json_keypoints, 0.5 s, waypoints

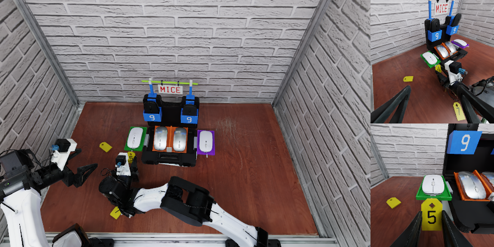R 322 178 98, 99 -4 -9, -4 -100 2, 35. L 239 292 245, 72 -57 -40, -62 -78 0, 91. Camera -119 -43 881, 63 -1 -77, 0 -100 2
{"right": {"points": [202.3, 182.9, 109.5, 322.8, 205.5, 97.6, 320.5, 150.2, 98.7]}, "left": {"points": [153.1, 360.3, 292.9, 204.4, 248.5, 244.3, 273.7, 335.4, 244.7]}}

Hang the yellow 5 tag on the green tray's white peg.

{"right": {"points": [215.6, 183.0, 104.7, 336.0, 203.2, 93.8, 334.0, 153.1, 94.6]}, "left": {"points": [153.1, 360.3, 292.8, 204.1, 248.2, 244.3, 273.9, 335.5, 244.6]}}
